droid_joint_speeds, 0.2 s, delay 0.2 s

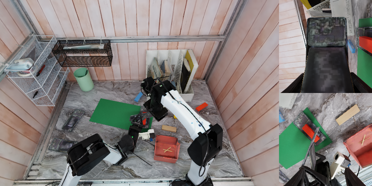R joints 27 102 104 -82 3 83, 323 -154 211, 16 2 -99, -82 -55 -15, 66. L joints -58 127 51 79 -36 103, 353 -71 124, 93 -37 5, 12 16 -98, 75. Camera -77 -55 889, 63 -4 -78, -9 -100 -2

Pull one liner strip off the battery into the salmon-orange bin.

[0.00, 0.01, 0.01, 0.00, 0.00, 0.00, 0.26, 0.01, -0.01, -0.01, -0.02, 0.02, 0.00, 0.36]
